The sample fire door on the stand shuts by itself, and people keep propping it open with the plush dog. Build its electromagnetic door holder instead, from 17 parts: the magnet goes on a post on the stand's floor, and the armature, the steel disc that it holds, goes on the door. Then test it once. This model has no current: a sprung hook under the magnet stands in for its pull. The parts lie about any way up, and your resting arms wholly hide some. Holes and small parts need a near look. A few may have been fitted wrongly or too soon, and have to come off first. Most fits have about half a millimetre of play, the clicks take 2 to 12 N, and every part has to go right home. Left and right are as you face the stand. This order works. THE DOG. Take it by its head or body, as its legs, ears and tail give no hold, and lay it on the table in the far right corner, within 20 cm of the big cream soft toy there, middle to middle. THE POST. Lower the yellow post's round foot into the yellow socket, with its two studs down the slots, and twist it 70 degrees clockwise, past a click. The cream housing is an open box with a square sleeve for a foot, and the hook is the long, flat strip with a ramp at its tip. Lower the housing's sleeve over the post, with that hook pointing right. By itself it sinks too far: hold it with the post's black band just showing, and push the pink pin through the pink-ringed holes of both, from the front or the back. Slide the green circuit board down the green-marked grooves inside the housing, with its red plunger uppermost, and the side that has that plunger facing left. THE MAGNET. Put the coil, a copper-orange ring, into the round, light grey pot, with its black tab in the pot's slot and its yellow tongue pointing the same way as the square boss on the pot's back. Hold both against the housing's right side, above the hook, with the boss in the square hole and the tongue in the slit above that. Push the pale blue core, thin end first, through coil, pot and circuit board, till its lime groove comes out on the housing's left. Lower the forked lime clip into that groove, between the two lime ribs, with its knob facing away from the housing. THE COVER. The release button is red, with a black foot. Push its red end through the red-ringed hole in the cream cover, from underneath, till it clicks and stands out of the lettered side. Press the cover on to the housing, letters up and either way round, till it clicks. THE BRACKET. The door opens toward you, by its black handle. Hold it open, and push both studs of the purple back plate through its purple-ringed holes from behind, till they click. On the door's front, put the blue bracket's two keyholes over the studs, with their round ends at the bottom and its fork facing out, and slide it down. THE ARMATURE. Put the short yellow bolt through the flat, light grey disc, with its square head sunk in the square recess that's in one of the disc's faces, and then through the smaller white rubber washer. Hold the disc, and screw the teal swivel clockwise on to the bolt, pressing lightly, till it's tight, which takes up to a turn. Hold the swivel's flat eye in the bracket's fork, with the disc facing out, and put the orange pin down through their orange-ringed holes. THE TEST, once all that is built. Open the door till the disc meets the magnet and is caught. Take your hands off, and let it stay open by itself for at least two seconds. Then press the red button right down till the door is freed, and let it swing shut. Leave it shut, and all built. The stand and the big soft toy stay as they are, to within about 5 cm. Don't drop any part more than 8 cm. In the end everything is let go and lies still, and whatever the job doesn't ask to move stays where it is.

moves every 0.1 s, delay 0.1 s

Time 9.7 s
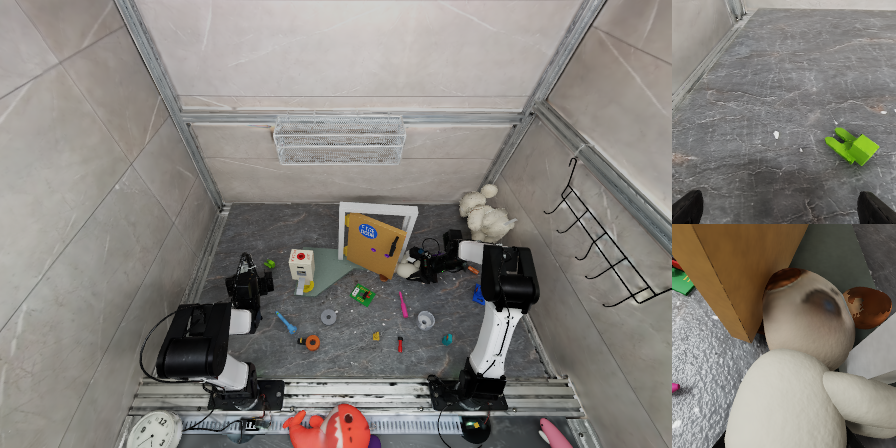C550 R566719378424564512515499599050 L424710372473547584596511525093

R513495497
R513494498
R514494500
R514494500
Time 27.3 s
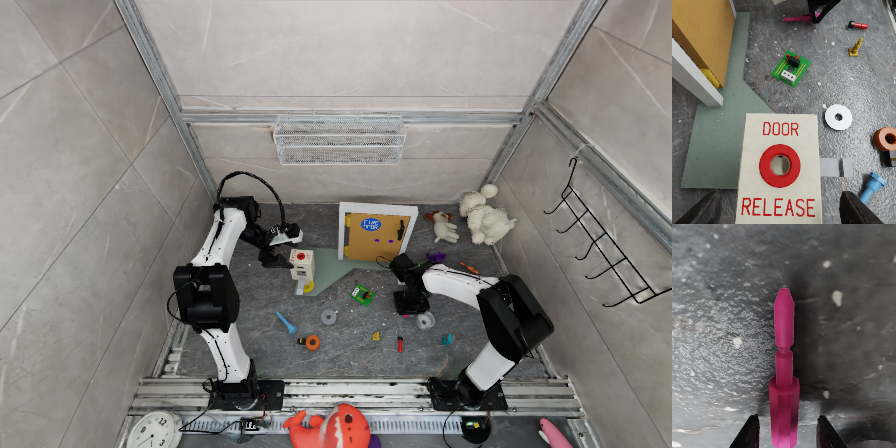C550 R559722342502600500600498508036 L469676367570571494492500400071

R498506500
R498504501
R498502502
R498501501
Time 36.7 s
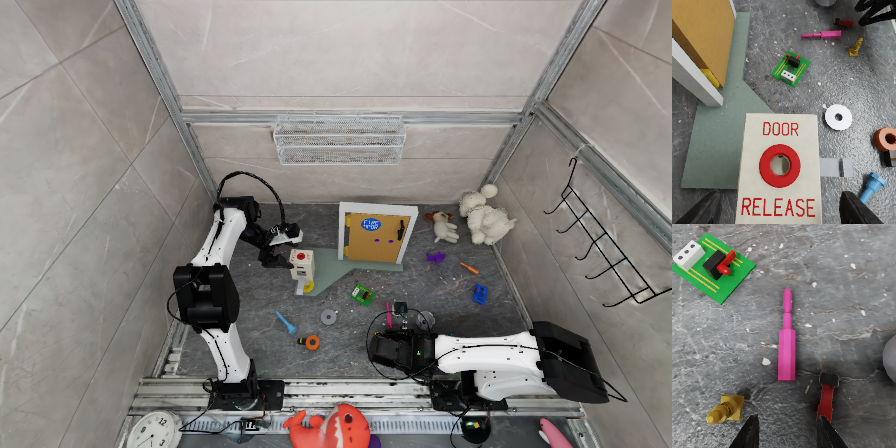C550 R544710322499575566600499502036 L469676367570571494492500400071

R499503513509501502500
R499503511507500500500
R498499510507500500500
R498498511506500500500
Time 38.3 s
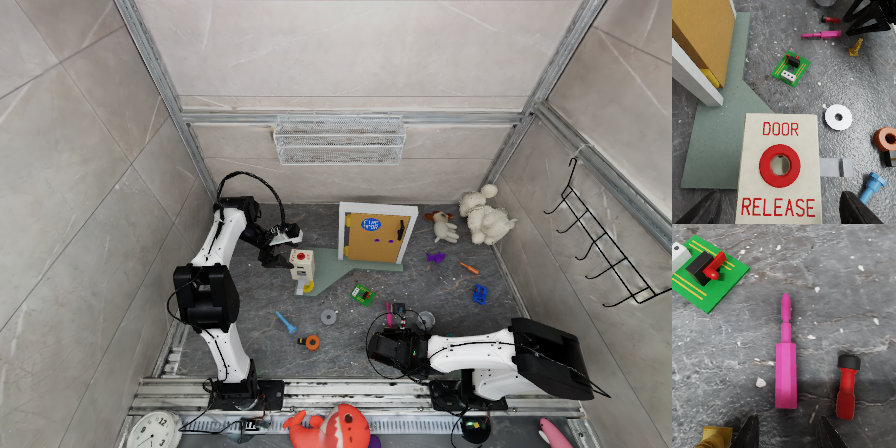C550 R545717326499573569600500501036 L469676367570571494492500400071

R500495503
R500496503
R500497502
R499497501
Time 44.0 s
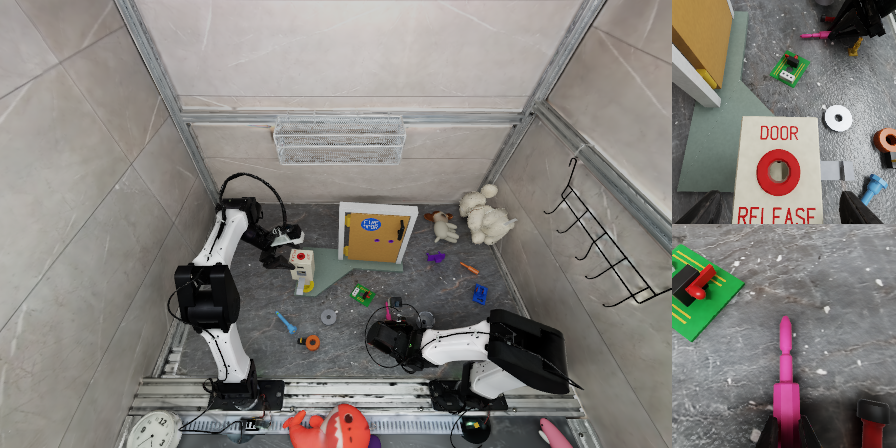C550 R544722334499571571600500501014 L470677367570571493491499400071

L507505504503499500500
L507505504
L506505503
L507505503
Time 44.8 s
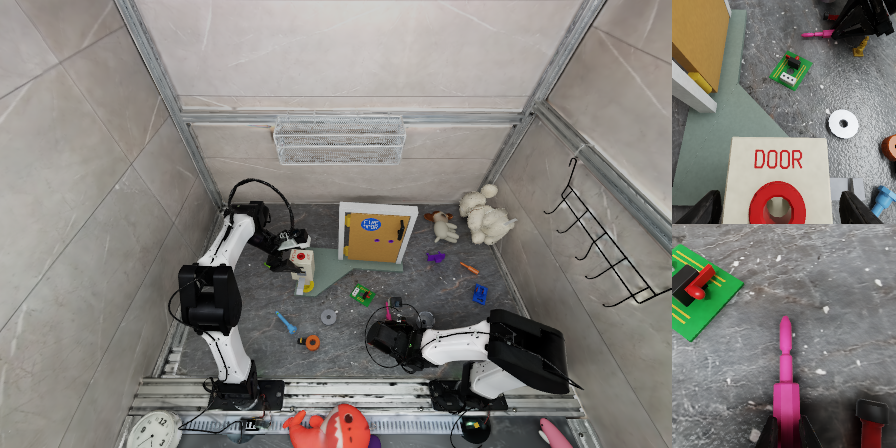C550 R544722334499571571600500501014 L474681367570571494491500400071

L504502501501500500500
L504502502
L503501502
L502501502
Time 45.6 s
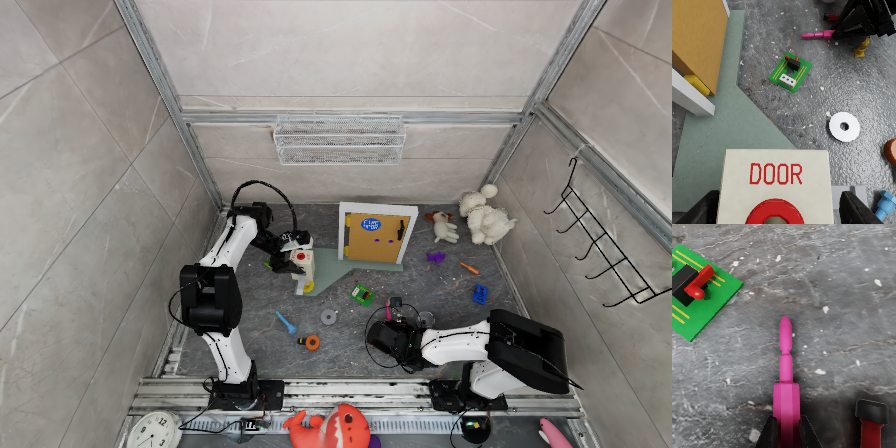C550 R544722334500571571600500501014 L476682366570571494491500400071

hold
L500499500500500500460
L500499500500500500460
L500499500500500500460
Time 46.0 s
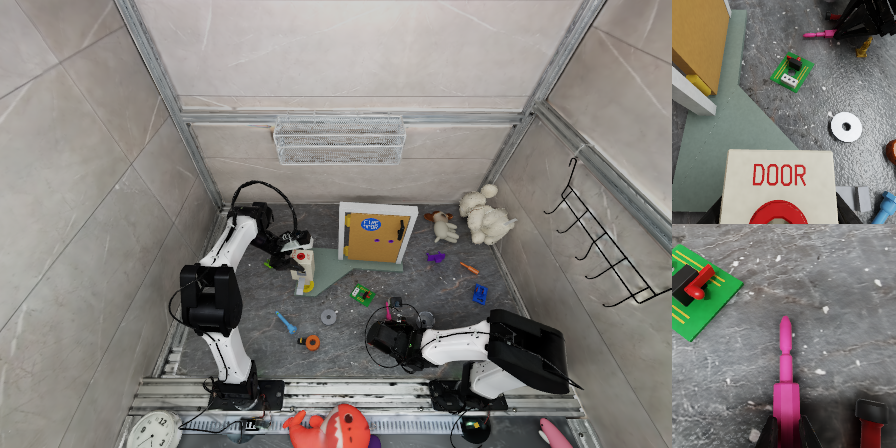C550 R544722334500571571600500501014 L476683367570571494491501400051

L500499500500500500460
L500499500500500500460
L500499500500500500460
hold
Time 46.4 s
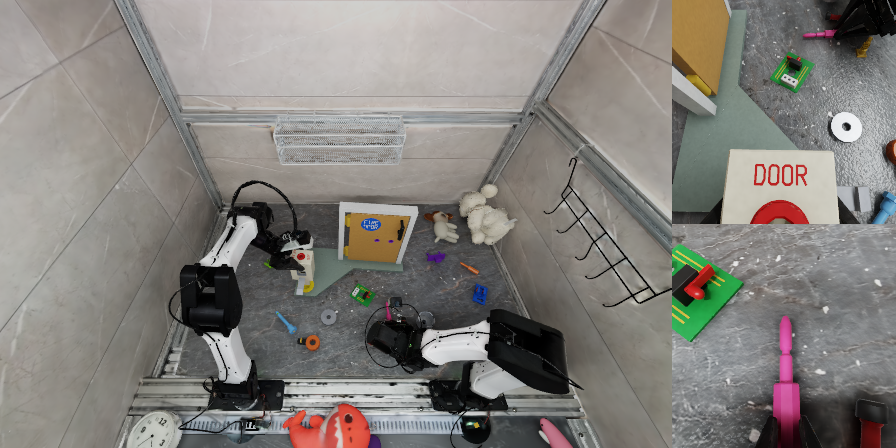C550 R544722334500571571600500501014 L476683367570571494491501400050

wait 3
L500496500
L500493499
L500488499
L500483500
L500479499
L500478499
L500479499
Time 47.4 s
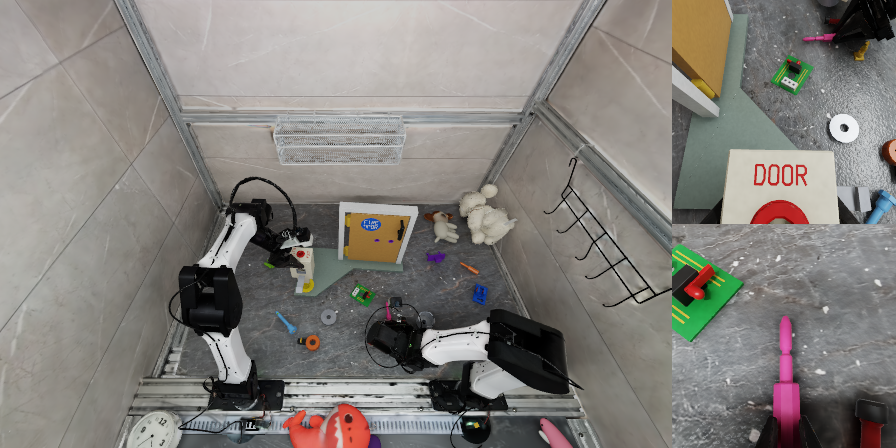C550 R544722334500571571600500501014 L476679367570572495491501400050

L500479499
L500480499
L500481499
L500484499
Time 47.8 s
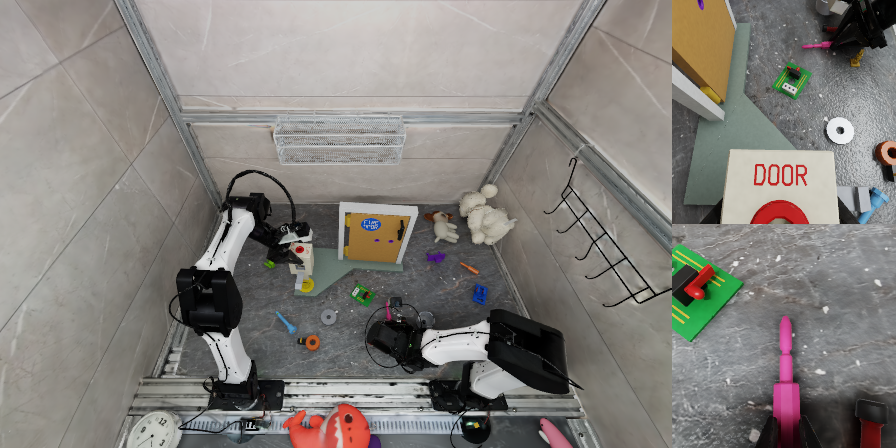C550 R544722334500571571600500501014 L476673367569572495491502400050

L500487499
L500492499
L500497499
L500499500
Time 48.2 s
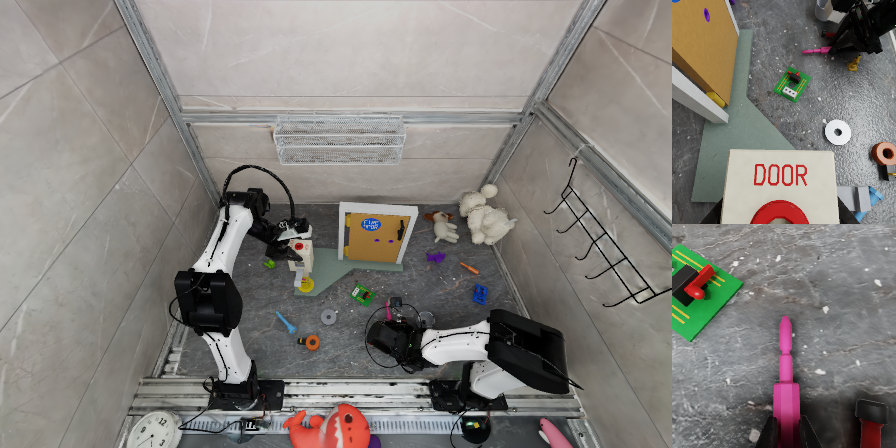C550 R544722334500571571600500501014 L476669366569572496491502400050

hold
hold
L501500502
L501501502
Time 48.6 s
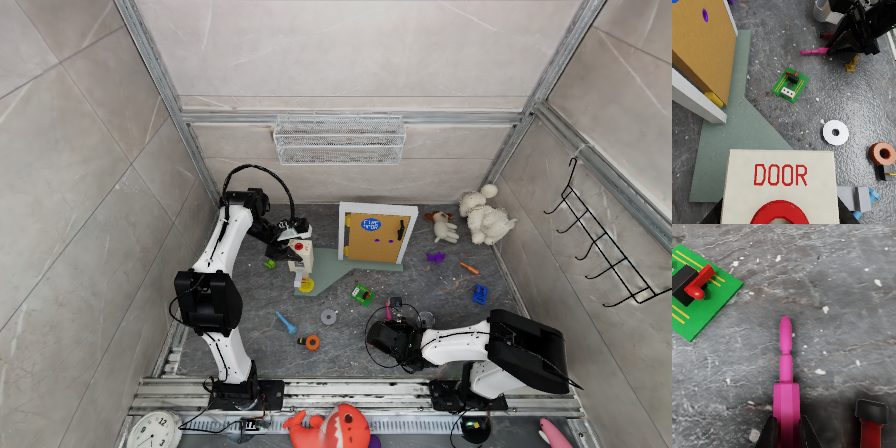C550 R544722334500571571600500501014 L476668366569572495491502400050

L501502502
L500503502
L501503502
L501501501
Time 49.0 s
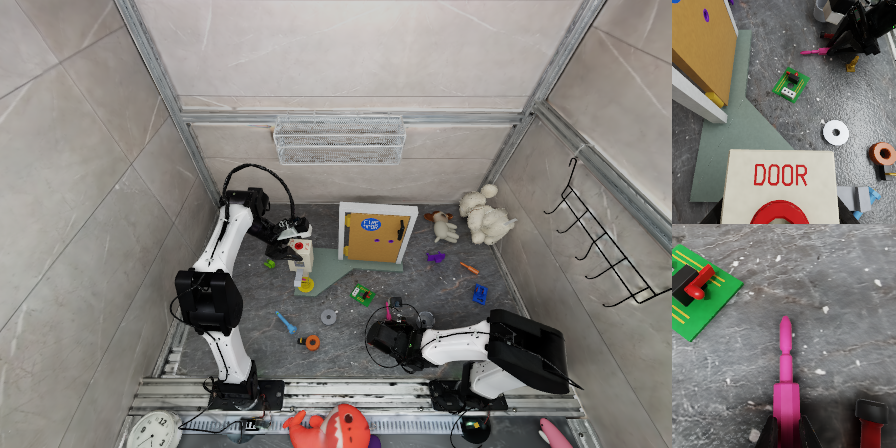C550 R544722334500571571600500501014 L476668367569572495491501400050

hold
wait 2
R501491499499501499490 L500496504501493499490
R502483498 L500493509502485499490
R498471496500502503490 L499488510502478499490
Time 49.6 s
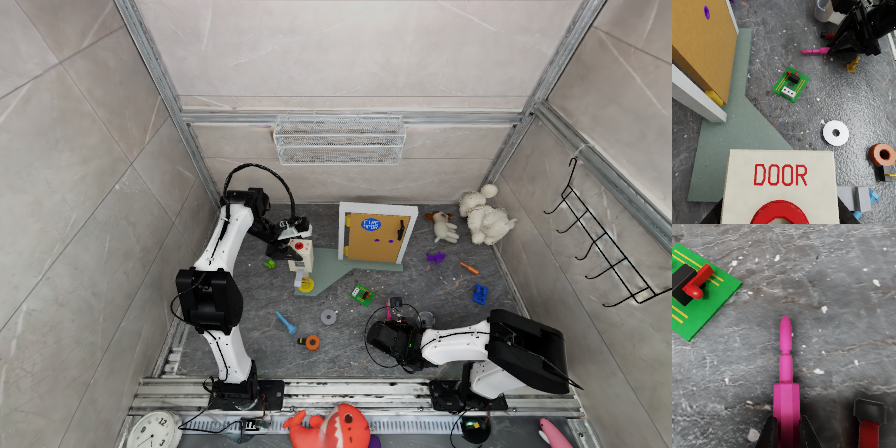C550 R545722333501571570600498501014 L476669367569572495494499400050

R489459495502503510490 L498481509504473500490
R477453496504504518490 L497477509506472500490
R470453495505504522490 L496479510506472501490
R474463497505504519490 L496486511505477501490
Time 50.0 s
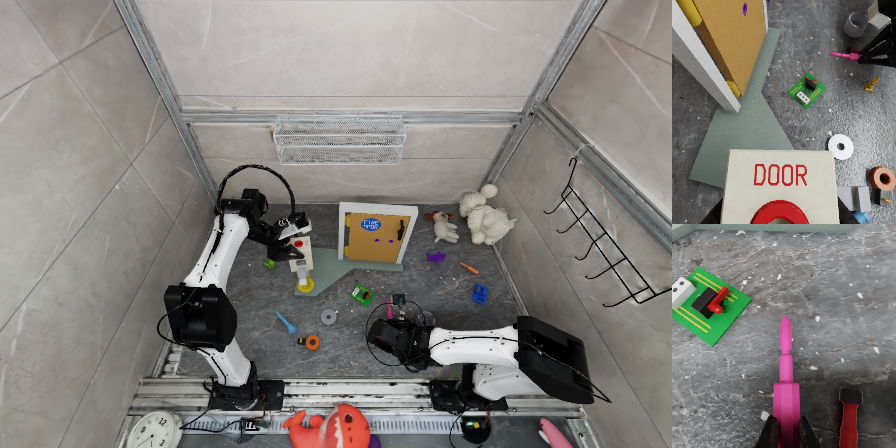C550 R543713332498571570600504499014 L476666367569572510517498401050

R470467498505505520490 L495490513504478501490
R463467499505505523490 L494491513505477501490
R462467500505504523490 L494490512506479501490
R456468501504504524490 L495486512507479501490
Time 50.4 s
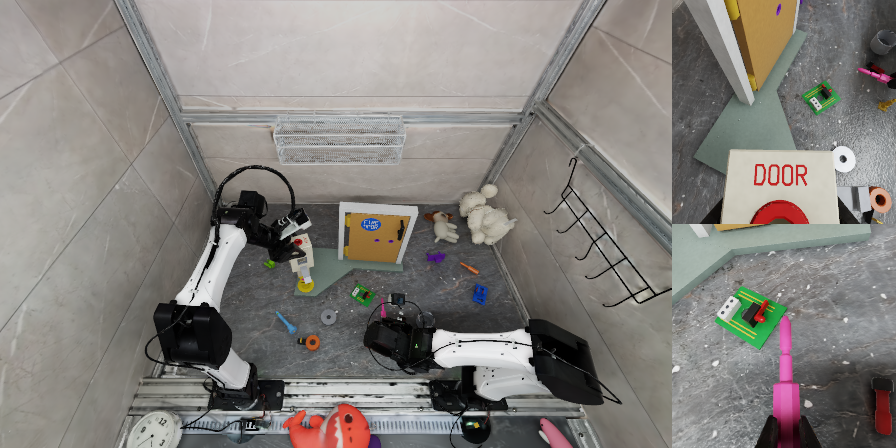C550 R536706330489568572598519497014 L475664367565573522536495407050

R452471502504504525490 L495484513509479501490
R449472502504503525490 L494487513508479501490
R445473503503503526490 L493488513508479501490
R442473503503502527490 L492487515509478500490
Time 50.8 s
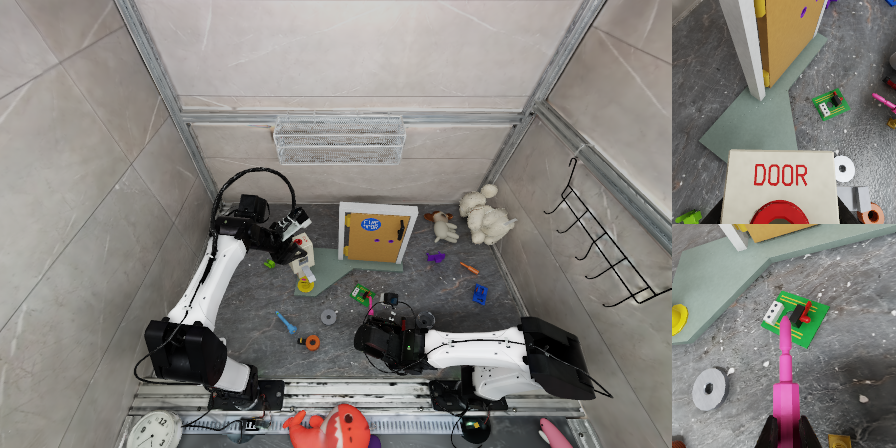C550 R525702329481565573594533495014 L475663367560573532551495414050

R439473503503502528490 L492486516510478500490
R450475502503501524490 L493486516510482501490
R450476503502501524490 L493484516511482501490
R446476503502500524490 L493485517511481501490
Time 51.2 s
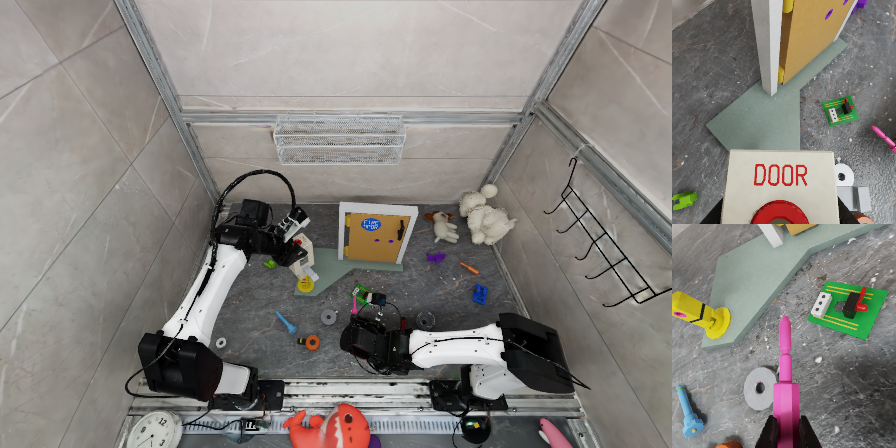C550 R513701330472561574588547494014 L474663366554574540564494424050

R439477503501499526490 L492486515511480500490
R447477501501499523490 L492484516512483500490
R447482501501499522490 L491483517513480500490
R445487502500498520490 L491483517513477500490
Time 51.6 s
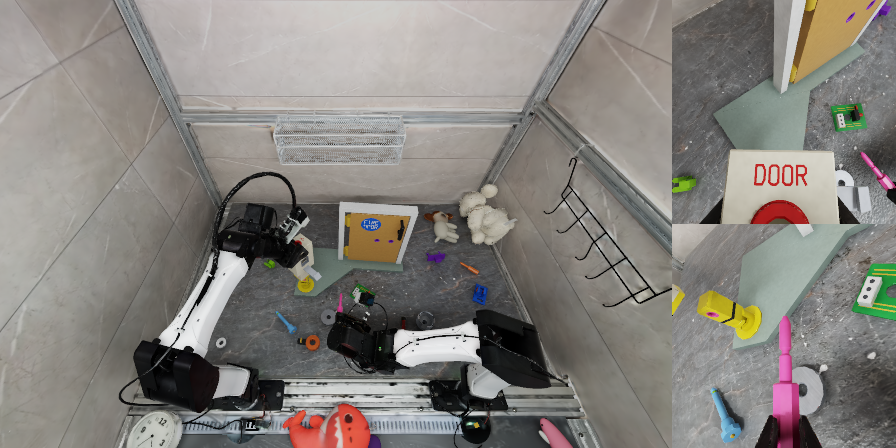C550 R502700331466557575582558493014 L474664366547575546574494433050

R448490502500498518490 L492484516513478500490
R451492503500498516490 L490483517513475500490
R455491503500498515490 L489483519513473499490
R461488502500498514490 L489482519513476499490
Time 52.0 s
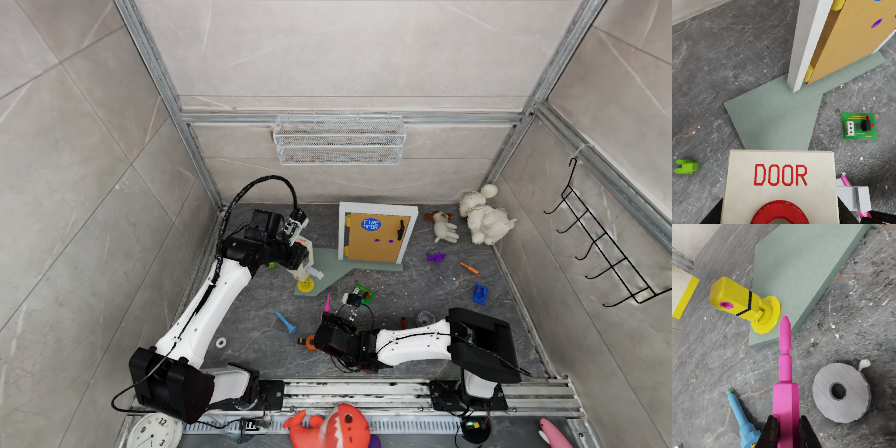C550 R492704333463555575578562493014 L474665365538576553584496446050

R470485500500497513490 L489483518514474499490
R478482499500497512490 L488483518514472499490
R480481498500498512490 L490488517514469499490
R482482498500498511490 L490490519513467498490
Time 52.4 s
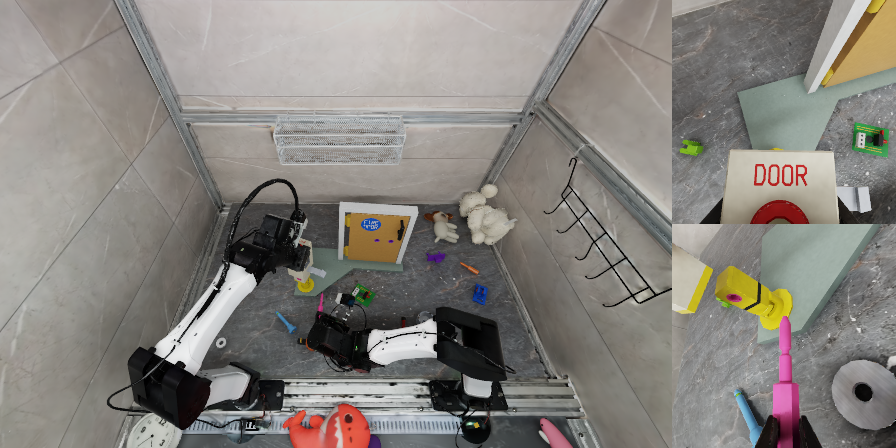C550 R487705334461554575576564493014 L474667365526577558592498462050

R482482498500498510490 L491491519513471498490
R483482498500498510490 L492490518513476498490
R484484498500498509490 L493492518513480499490
R489488498500498507490 L494492518512484499490
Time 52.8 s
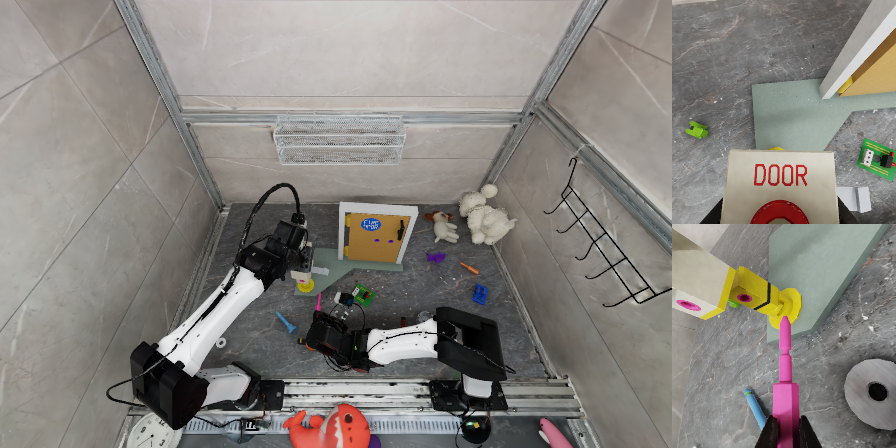C550 R485703334459552575573568493014 L474668364514577563598498480050

R493493498500499504490 L494492518512488499490
R497496499 L494492517511490499490
R499498499 L496493516511491500490
L497493516511492500490
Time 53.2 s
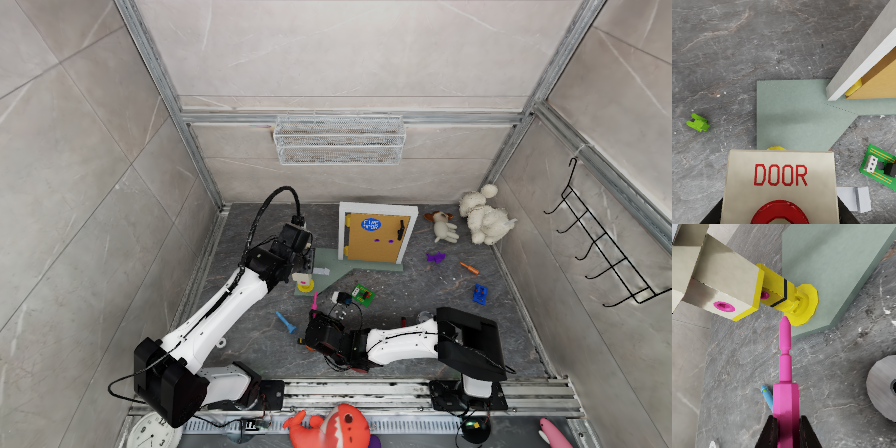C550 R483701333455550574570571494014 L474671364510577563599498486050

L497491516511493500490
L496491516511493500490
L495491516510494500490
L495491516510494500490
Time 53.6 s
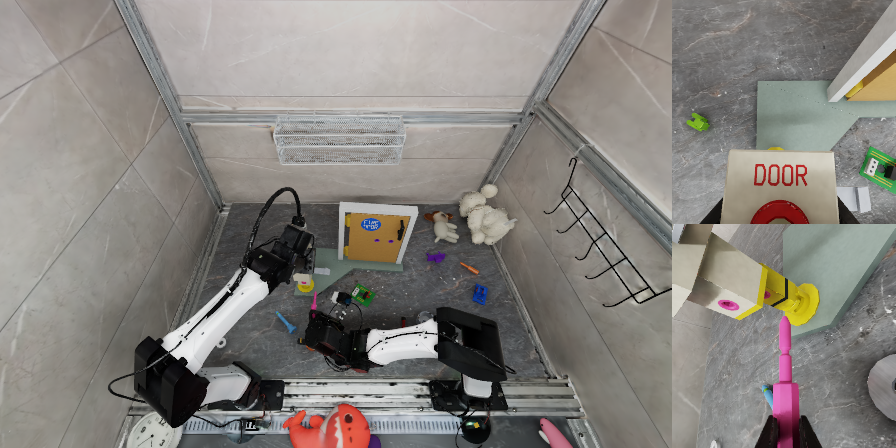C550 R483701333455550574570571494014 L474671364509576564599498488050

L495491515510494500490
L496491515510495500490
L496491514509495500490
L496491512508496500490
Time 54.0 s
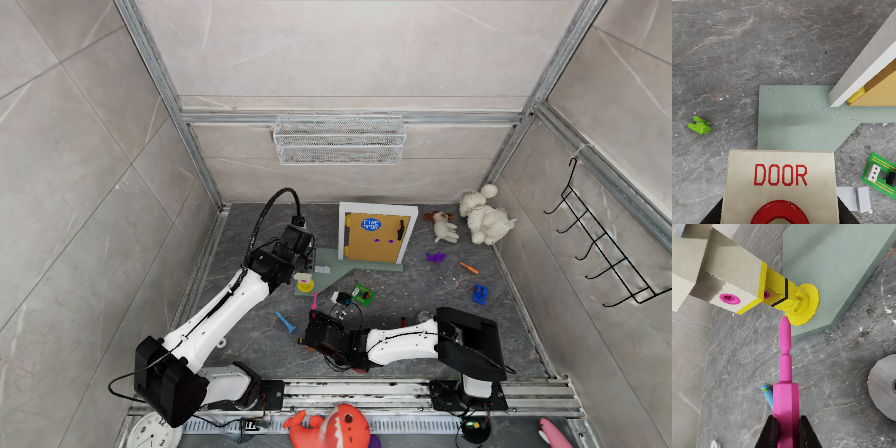C550 R483701333455550574570571494014 L474671366508575566599499489050

L498491509506497500490
L500491507505498499490
L501492505504499499490
L501495503
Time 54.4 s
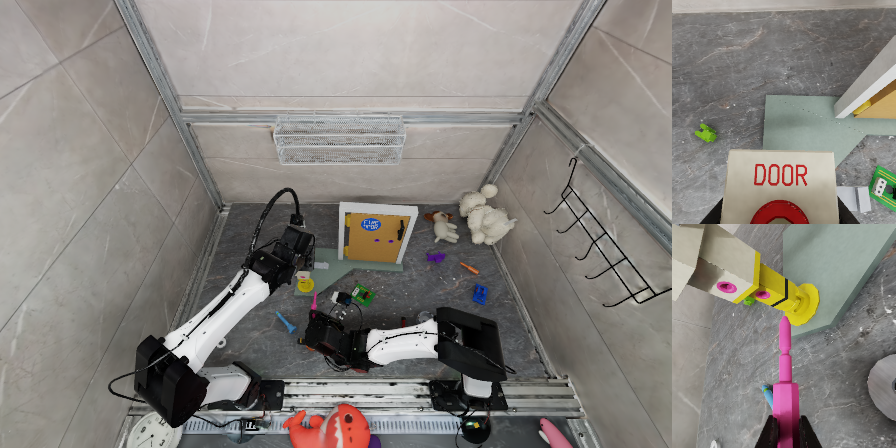C550 R483701333455550574570571494014 L473670368506572570600500492050

L501496501
L500498500
hold
hold
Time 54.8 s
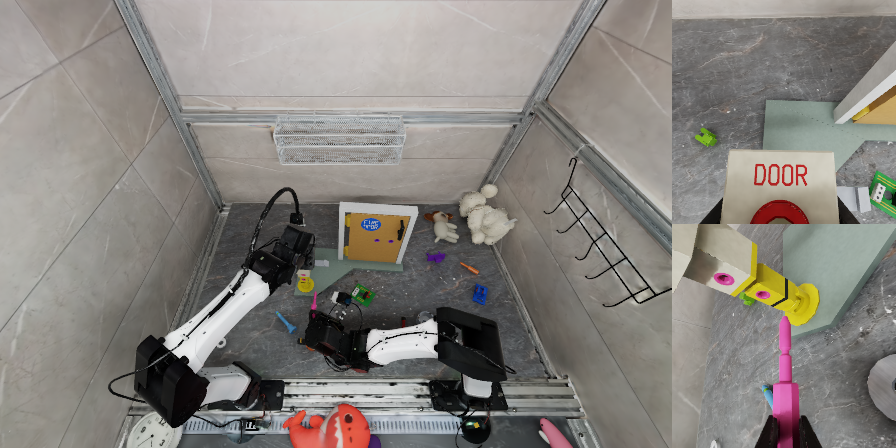C550 R483701333455550574570571494014 L473669369506570571600499493050

L501499498
L501499498
hold
L499501500
L499503500500501501490
L498504500
L499506500500502502490
L499505500
L499503500
hold
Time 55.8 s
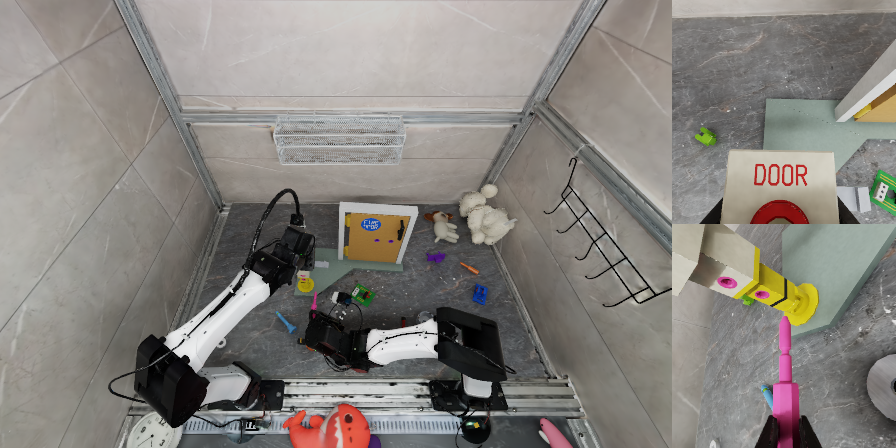C550 R483701333455550574570571494014 L473670369505571571600500492050

hold
L500502500
L500502500
L499502500
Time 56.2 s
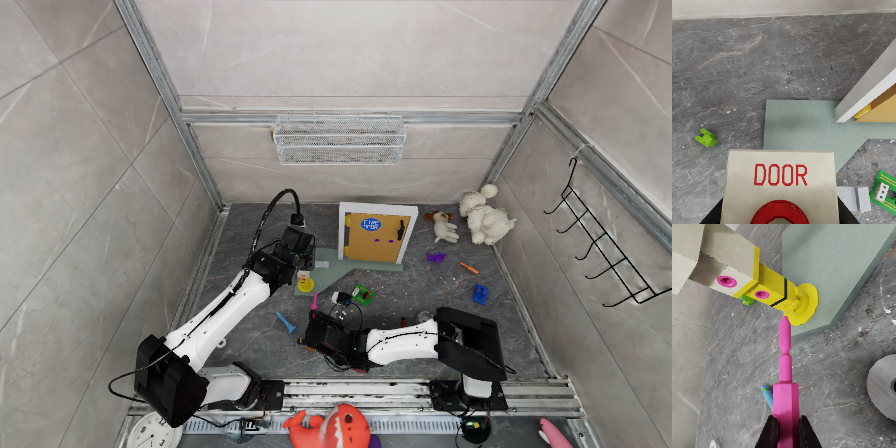C550 R483701333455550574570571494014 L473670369506570571600501491050

hold
hold
hold
hold
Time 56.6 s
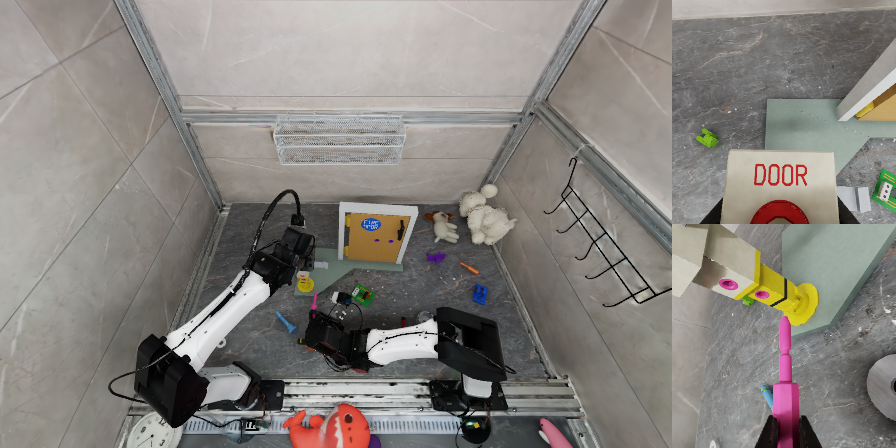C550 R483701333455550574570571494014 L473671369505571571600502491050

hold
L500501499
L500502500500499499490
L500503500
L500503500
L500503500
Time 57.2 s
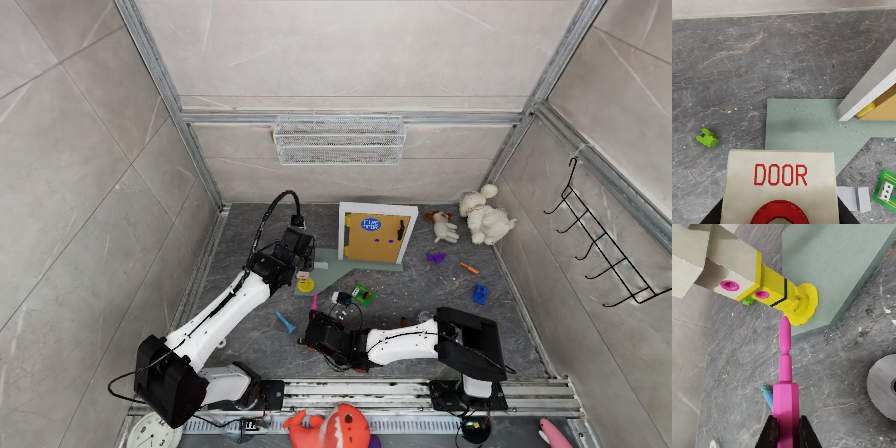C550 R483701333455550574570571494014 L473671369505571571600502491050

L500503500
L500504500
L500504500
L500505500
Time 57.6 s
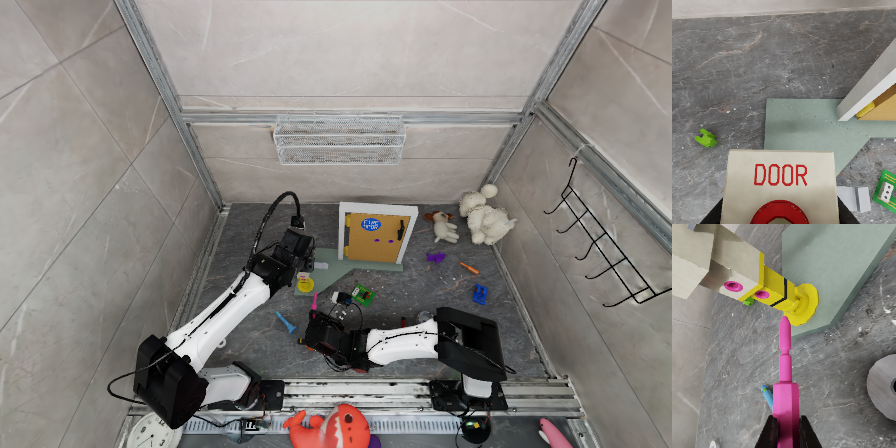C550 R483701333455550574570571494014 L473672369506570571600501491050

L500505500
L499505500
L500505501
L500505501
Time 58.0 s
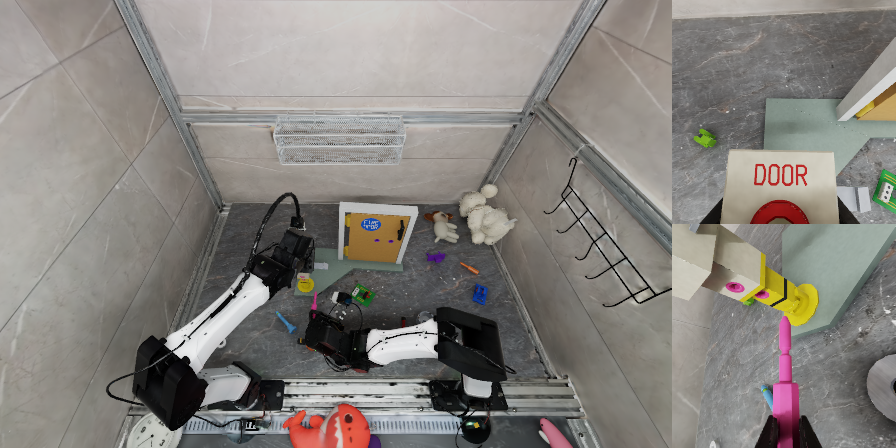C550 R483701333455550574570571494014 L473672368506570571600501491050

L500503501
L500503501
L500503501
L500503501
L500503501
L500503501
L500502501
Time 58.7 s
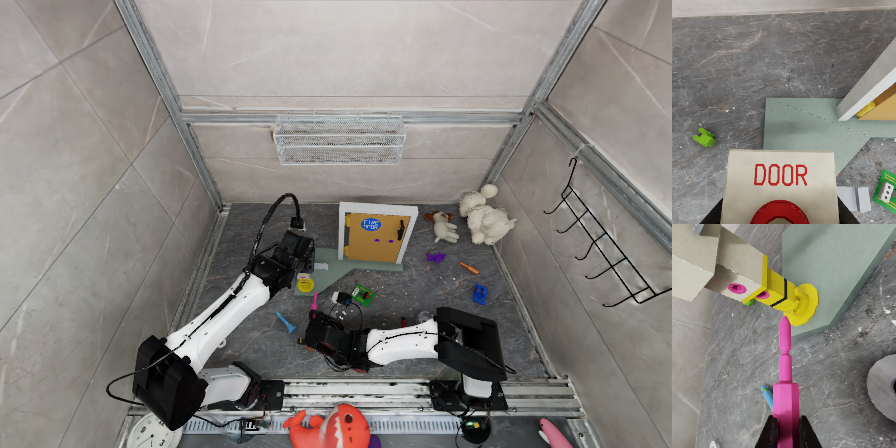C550 R483701333455550574570571494014 L473673368506570571600501491050

hold
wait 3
L499503500
L500506500
L500510500
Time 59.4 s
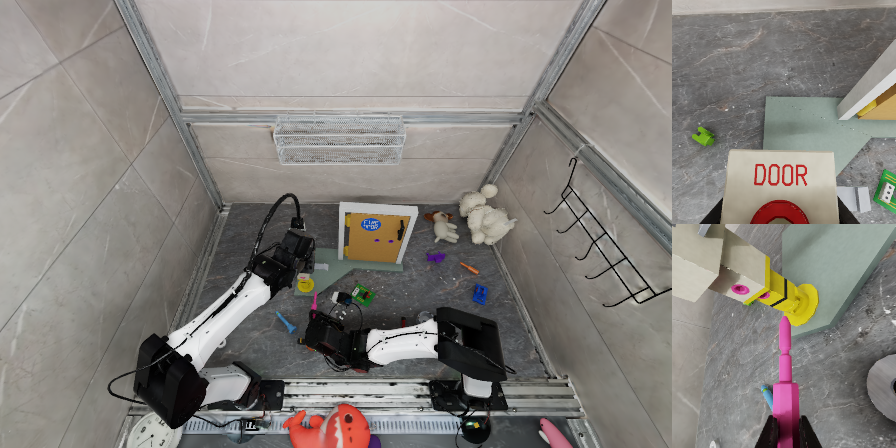C550 R483701333455550574570571494014 L473674369506571571600501491050

L500510500
L500508501
L500507501
L500508501
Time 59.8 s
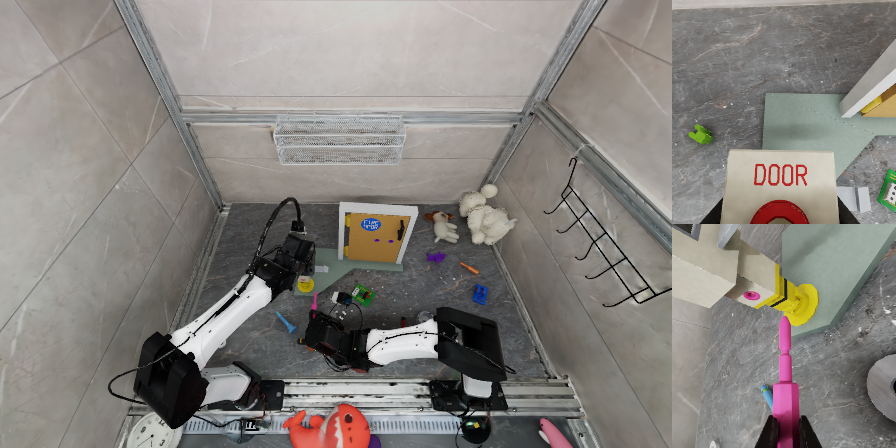C550 R483701333455550574570571494014 L473677369505571571600501492050

L500506500
L500504500
L500502500
L500503500
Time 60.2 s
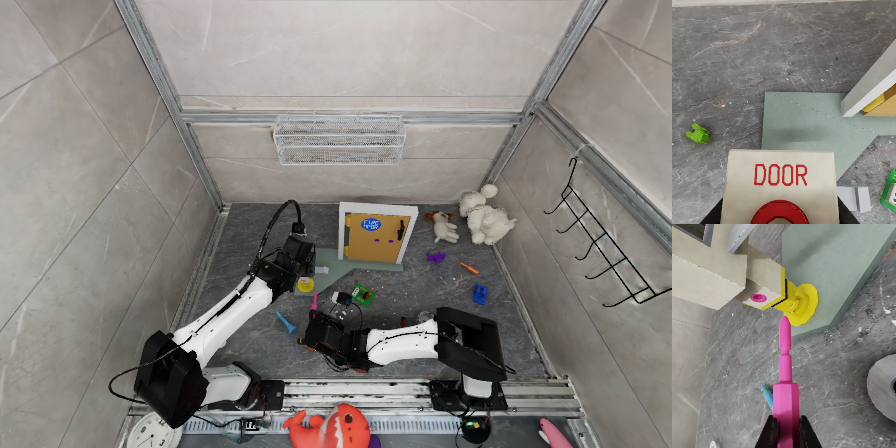C550 R483701333455550574570571494014 L473679369506571571600501492050

L500503500
L500503500
L500502500
L500502500
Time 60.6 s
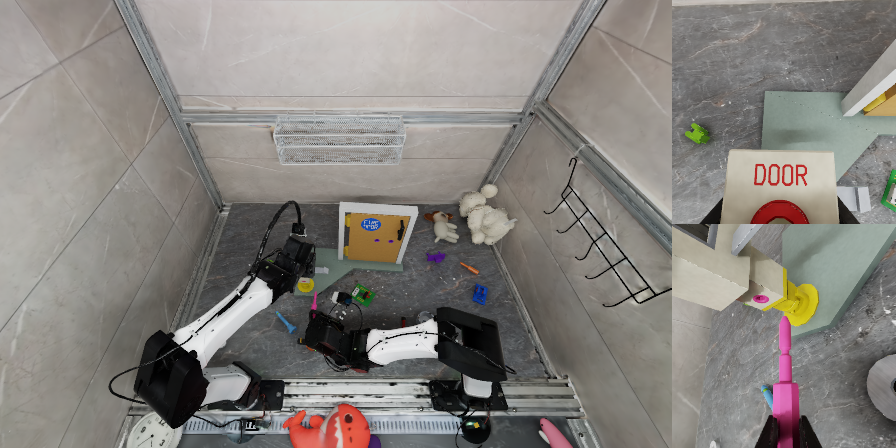C550 R483701333455550574570571494014 L473679369506571571600501492050

L500502500
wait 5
R491504502501500499490
R482508503502501497490
R474511509502500496490
R470515512501499495490
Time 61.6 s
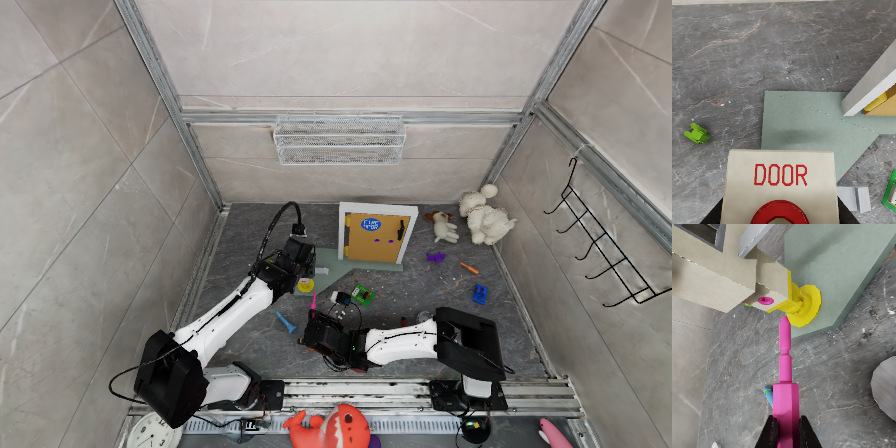C550 R481701334456549575570571495014 L473680369506570571600501492050

R476520513500499494490
R485519511500499494490
R488514512500499496490
R491511515499499498490
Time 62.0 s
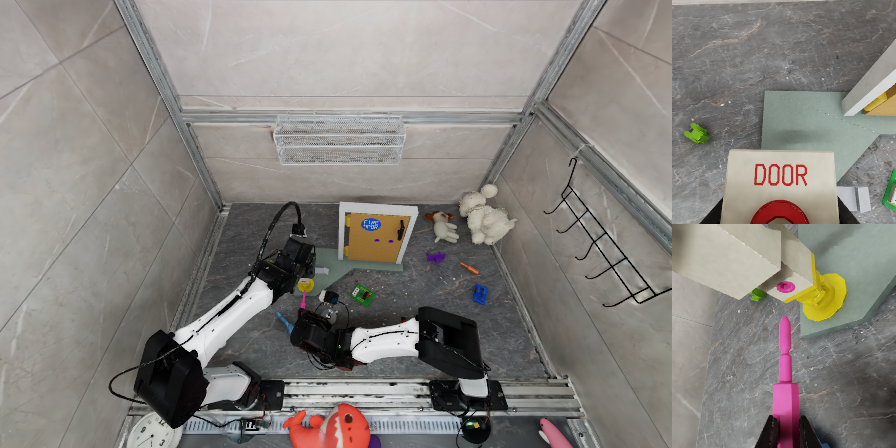C550 R474703335456549575571570496014 L473680369506570571600501492050

R491509517
R490509516499499500490
R489511512
R489511510
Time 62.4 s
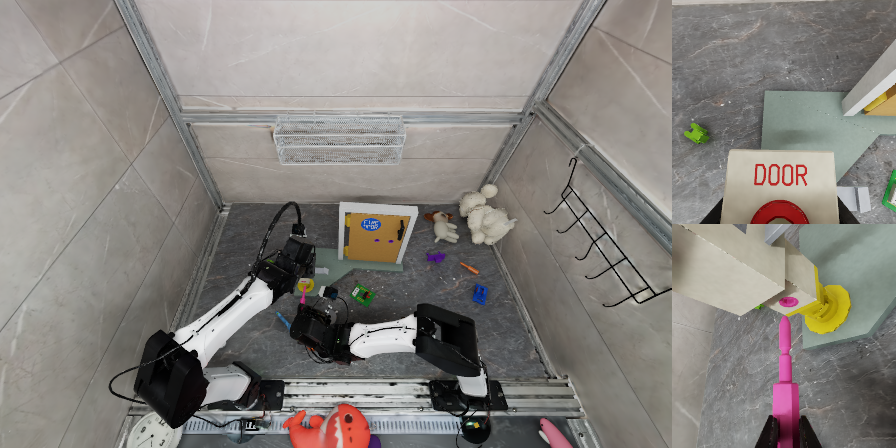C550 R474702339457549576571570495014 L473680369506570571600501492050

R490511511498498501490
R491509513498498502490
R491509512
R490509509
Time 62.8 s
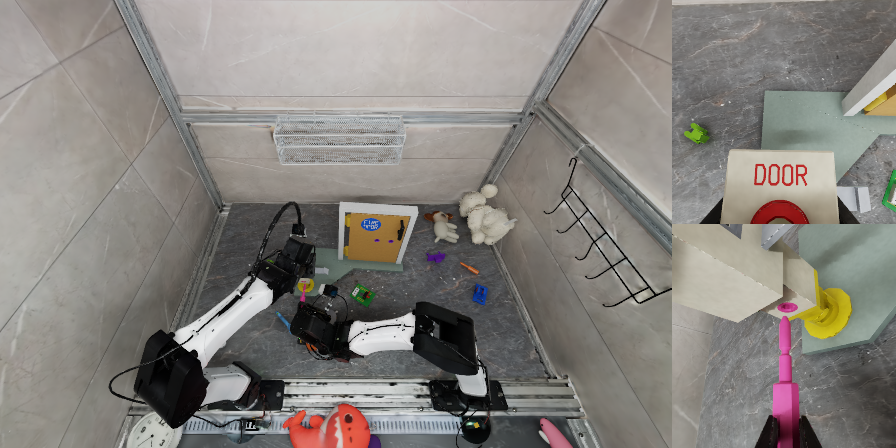C550 R473702341457549576571570495014 L473680369506570571600501492050

R490510505
R490510504
R490510504
R490510505
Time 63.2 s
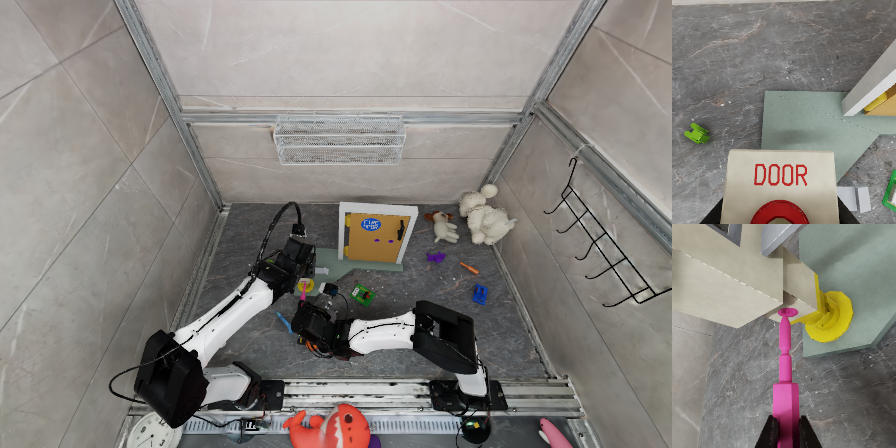C550 R473703342456549576570571495014 L473680369505570571600501492050

R493509504
R496504503
R497499501
R498497500
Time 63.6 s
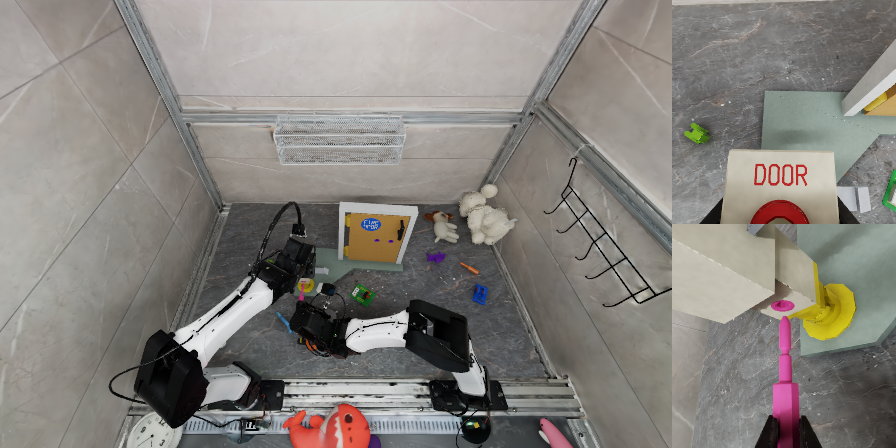C550 R471706343456550574571570495014 L473680369505570571600501492050

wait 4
R501501501500501499490
R502502502
R502502504500502499490
R503503505501503498490
R503502504501502498490
